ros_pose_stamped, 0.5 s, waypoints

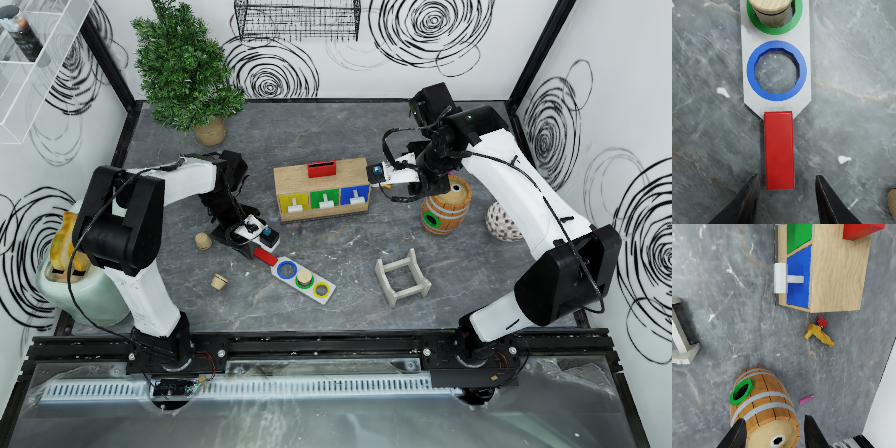R 295 -181 213, 32 13 -94, 93 12 34, 41. L 237 165 31, -22 -27 -94, -85 53 5, 39. Camera -199 -8 881, 51 -2 -86, -2 -100 1
right_pose: {position: {x: 0.2946, y: -0.1806, z: 0.2130}, orientation: {x: 0.644, y: 0.745, z: 0.156, w: 0.080}}
right_gripper: {position: 0.0408}
left_pose: {position: {x: 0.2372, y: 0.1652, z: 0.0313}, orientation: {x: 0.483, y: -0.858, z: 0.062, w: 0.165}}
left_gripper: {position: 0.0389}

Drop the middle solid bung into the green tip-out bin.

right_pose: {position: {x: 0.2946, y: -0.1800, z: 0.2132}, orientation: {x: 0.643, y: 0.746, z: 0.155, w: 0.079}}
right_gripper: {position: 0.0419}
left_pose: {position: {x: 0.1846, y: 0.0602, z: 0.0610}, orientation: {x: 0.264, y: -0.955, z: 0.037, w: 0.126}}
left_gripper: {position: 0.0502}
